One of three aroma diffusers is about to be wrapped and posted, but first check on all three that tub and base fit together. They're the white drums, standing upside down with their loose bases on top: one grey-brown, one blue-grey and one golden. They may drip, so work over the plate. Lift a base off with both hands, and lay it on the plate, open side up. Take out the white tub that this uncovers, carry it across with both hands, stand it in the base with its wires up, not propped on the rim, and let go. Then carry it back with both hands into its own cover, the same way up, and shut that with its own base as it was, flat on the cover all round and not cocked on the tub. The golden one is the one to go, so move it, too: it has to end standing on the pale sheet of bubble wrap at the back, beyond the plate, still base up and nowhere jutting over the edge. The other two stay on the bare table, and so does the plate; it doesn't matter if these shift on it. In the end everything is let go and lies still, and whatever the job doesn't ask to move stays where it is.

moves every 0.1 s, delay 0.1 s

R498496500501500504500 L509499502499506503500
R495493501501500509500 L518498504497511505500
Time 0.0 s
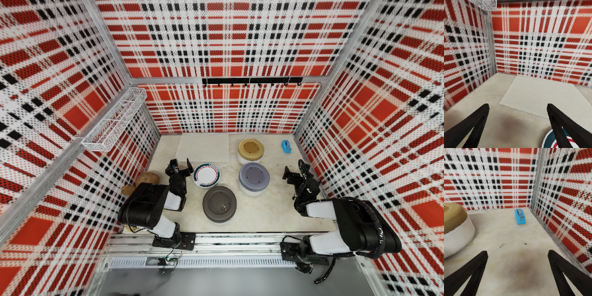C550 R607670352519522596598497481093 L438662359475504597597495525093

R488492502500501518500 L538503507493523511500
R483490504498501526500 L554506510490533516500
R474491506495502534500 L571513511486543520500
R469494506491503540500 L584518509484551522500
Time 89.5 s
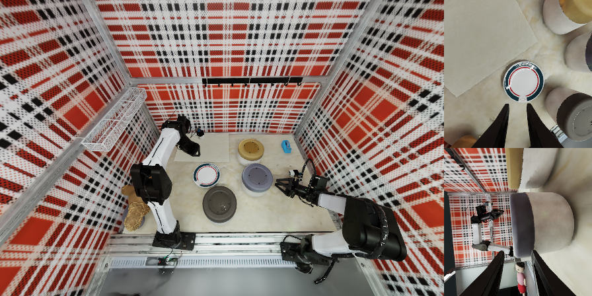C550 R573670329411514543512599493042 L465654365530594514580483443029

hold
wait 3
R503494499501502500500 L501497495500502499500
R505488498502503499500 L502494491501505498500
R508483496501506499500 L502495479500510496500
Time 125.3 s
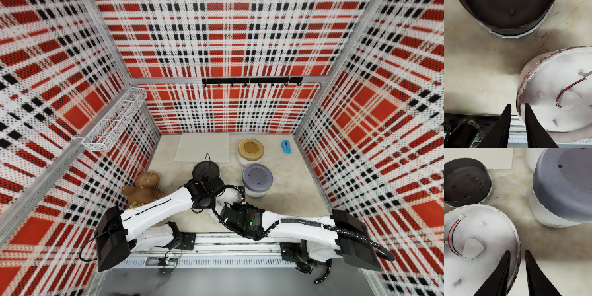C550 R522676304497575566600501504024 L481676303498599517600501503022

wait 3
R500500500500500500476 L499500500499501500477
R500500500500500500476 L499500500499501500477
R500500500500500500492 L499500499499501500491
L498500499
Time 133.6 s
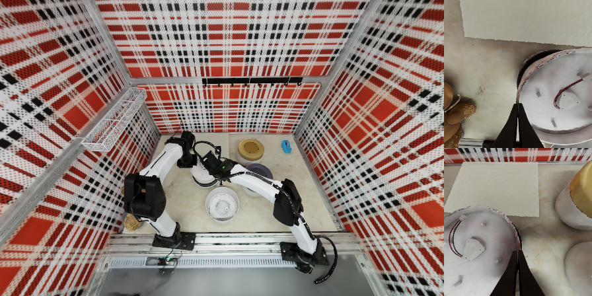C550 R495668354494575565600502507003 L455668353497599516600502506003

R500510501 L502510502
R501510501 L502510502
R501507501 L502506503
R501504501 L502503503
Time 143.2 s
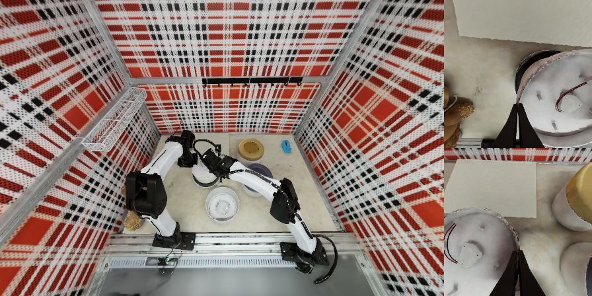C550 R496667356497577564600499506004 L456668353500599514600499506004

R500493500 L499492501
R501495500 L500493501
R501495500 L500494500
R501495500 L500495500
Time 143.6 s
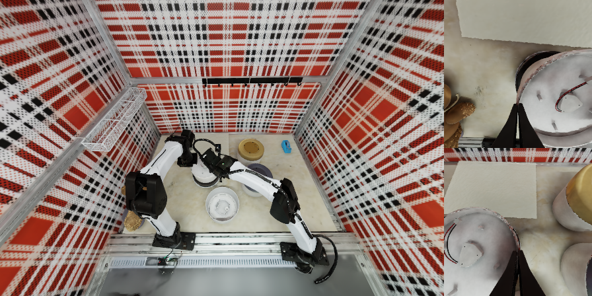C550 R496666356496577564600500506004 L456667354499599514600500506004

R502496499 L501496500
R502496500 L501496500
R502497500 L501497500
R502499499
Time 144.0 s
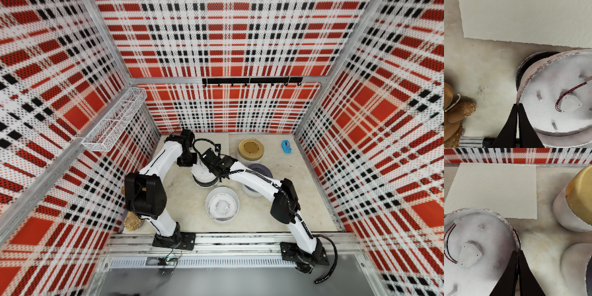C550 R495665356496576565600500506004 L455666353499599515600500506004

hold
hold
hold
hold
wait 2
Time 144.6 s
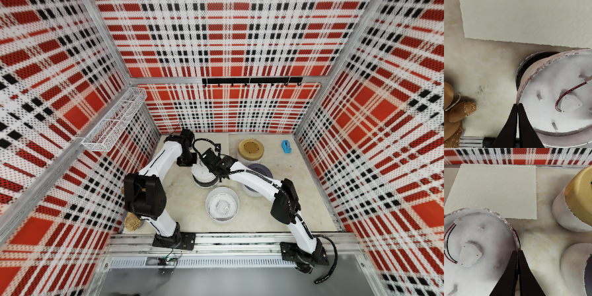C550 R495665356496576565600500506004 L455666353499599515600500506004

R501497499 L500496500
R502492499 L499492498
R504483495 L501482495
R506474492500500499497 L502474491500499501497
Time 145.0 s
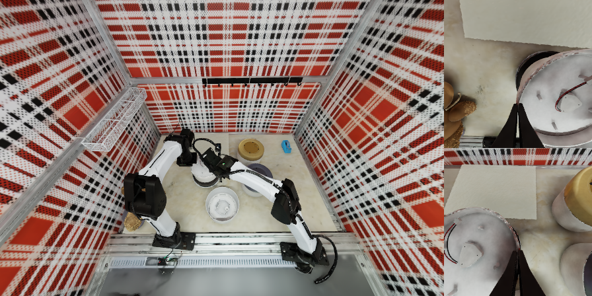C550 R496664355496576565600501506004 L455665353500599515600500506004

R510467482501501499497 L507468482501499501497
R514464473501501500497 L511466472
R521471462501502500497 L516472460501498502497
R526480454500503501497 L519479452500497502497
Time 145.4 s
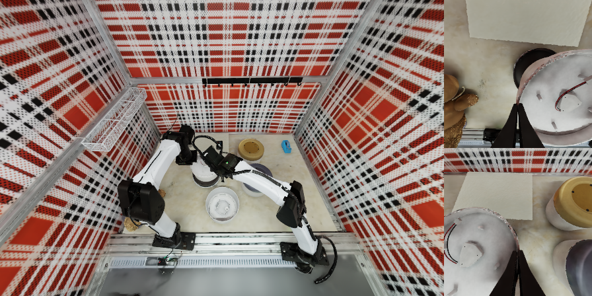C550 R499654351496574567600500506004 L459654348500599517600499506004

R528491448499504501497 L521491446499497502497
R527502445498503500497 L520502444498496502497
R526508445497503501497 L520508443497496503497
R527509445497504500497 L519508444497496503497
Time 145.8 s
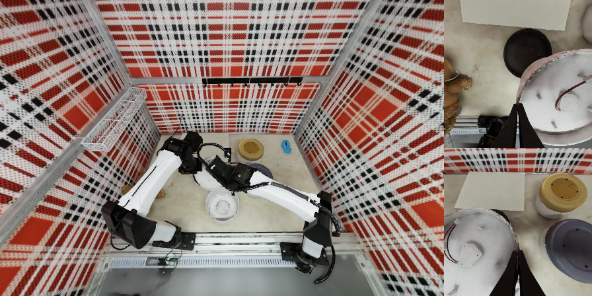C550 R508648334496573568600501505004 L468649331502598519600498504004

R528508447498504500497 L519507446498496503497
R528507447498504499497 L519507447498496503497
R524509454498503499497 L517508454498497503497
R520509460498503499497 L514510461498497503497
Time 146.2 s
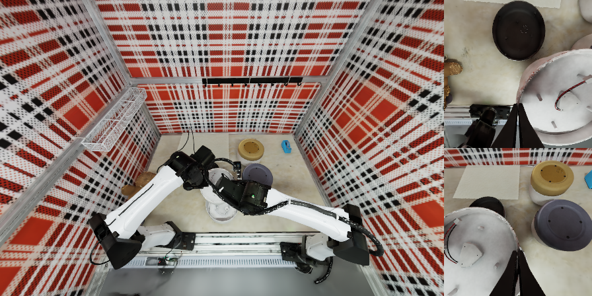C550 R517648316496573568600501504004 L477648314501598519600498503004

R514513471498502499497 L509513472498498503497
R510516479498502499497 L505516479499499502497
R505516488498501498497 L501516488
R502514493 L499515494499499502497
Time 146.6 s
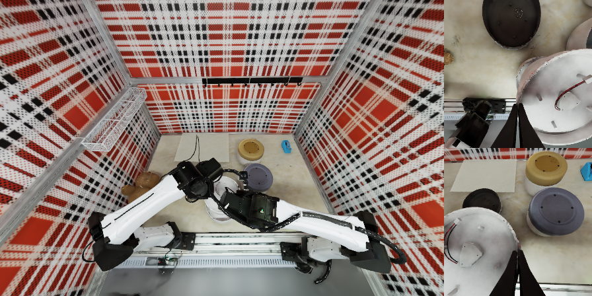C550 R522650307496574567600502504004 L481651306502598518600498503004

R501509497 L498510498
R501508498 L498509498
R501507498 L498508498
R501506498 L498507498
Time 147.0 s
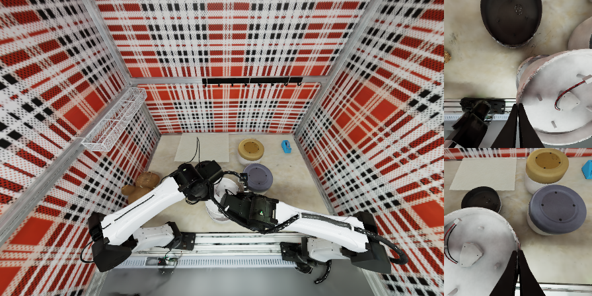C550 R522652307496574567600502504004 L481652305502598518600498503004

R501506498 L498507498
R501506498 L498507498
R501505498 L498506498
R500504498 L498505499
R500503499 L497504499500500503497
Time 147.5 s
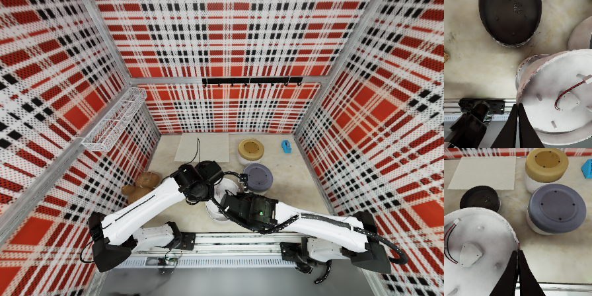C550 R522652306497574567600501504004 L482653305502598517600497503004

R499503499 L496503500500499503497
R499502500 L496502500500499503497
R498502500 L496502501501500503497
L496502501501499503497
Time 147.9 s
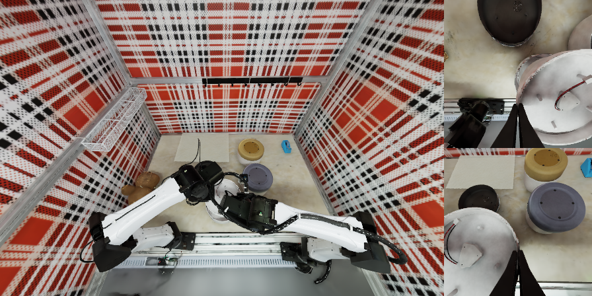C550 R522653306497574567600501503004 L482653304502599517600497503004

L496501501
L497500501
L497500501
L497500501
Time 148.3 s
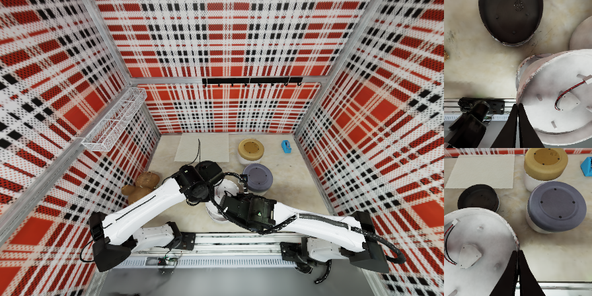C550 R522654306498574567600501502004 L482654304501599517600498504004

L497500501
L498500501
L498500501
L498500501
L498500501
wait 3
R501498500 L499500501500501500497
R501498499499499499497 L500500500
R501498499 L500501499499501499497
R501498498499500498497
R500501498 L500504499
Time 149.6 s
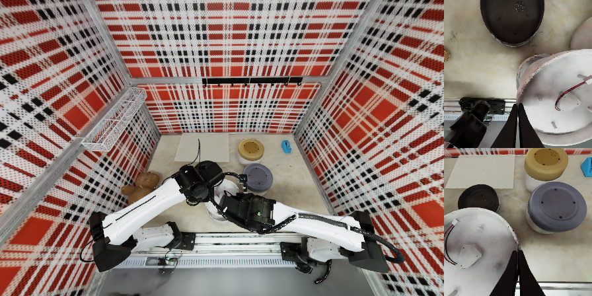C550 R522653306498574567600501502004 L481654304500598517600499504004

R498504498 L500507499499501498497
R497511498 L500514499
R496517498 L499519499
R497523499 L500523500499501497497
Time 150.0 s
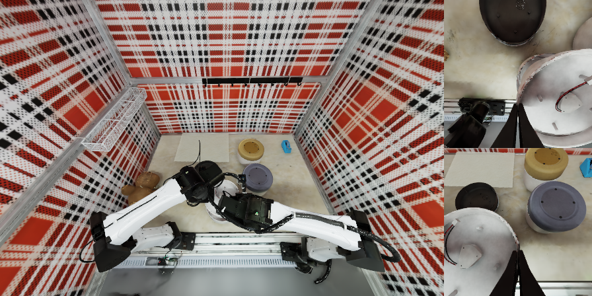C550 R521655306500575566600498503004 L481656304500599517600499504004

R497528499 L501526500499502497497
R498530499 L502528500499502498497
R499531499 L502529500
R500529499 L503527500
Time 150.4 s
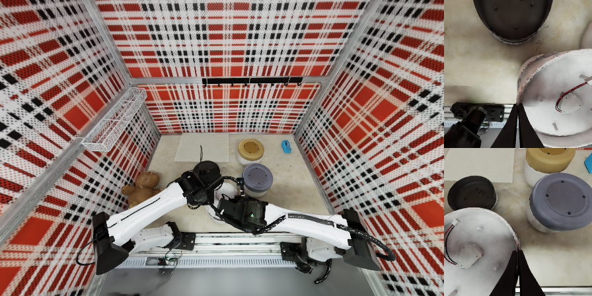C550 R521662306500575566600497503004 L481664304500599517600499504004

R501528499 L503526499
R502522499 L503520499
R503518499 L503516499
R503512499499500501497 L503510498
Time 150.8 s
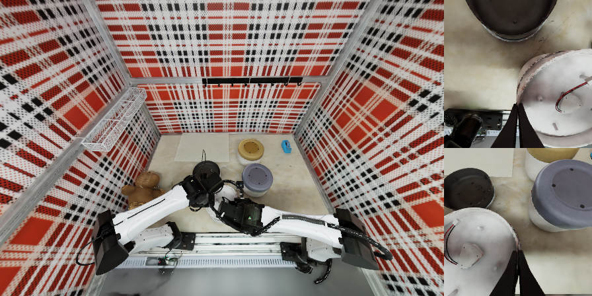C550 R521669306499575566600498503004 L481671304500599517600499504004

R504509499 L503507498
R504507498 L502505498
R503507498 L502504498
R504507498 L502504498
